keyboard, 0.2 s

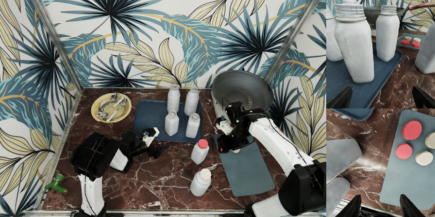R 282 748 360, -9 100 1, 94 8 34, 58. L 1 809 438, 85 19 49, 50 -1 -87, 89. Camera 884, 1 79 61, 100 -1 0

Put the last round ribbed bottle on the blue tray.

R> a13 r19 s15 k1 e8 j2 L> d8 r4 s21 e3
